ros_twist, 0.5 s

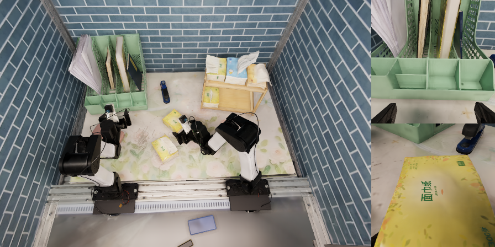R 322 0 19, 65 60 -47, 68 -73 0, 92. L 368 324 118, 97 10 -21, 11 -99 2, 93. Camera -197 8 966, 50 -3 -86, -4 -100 2

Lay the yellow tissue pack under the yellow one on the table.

right_twist: {linear: {x: -0.014, y: -0.098, z: 0.108}, angular: {x: 0.01, y: 0.00, z: -0.34}}
right_gripper: {position: 0.093}
left_twist: {linear: {x: 0.000, y: 0.000, z: 0.000}, angular: {x: 0.00, y: 0.00, z: 0.00}}
left_gripper: {position: 0.093}
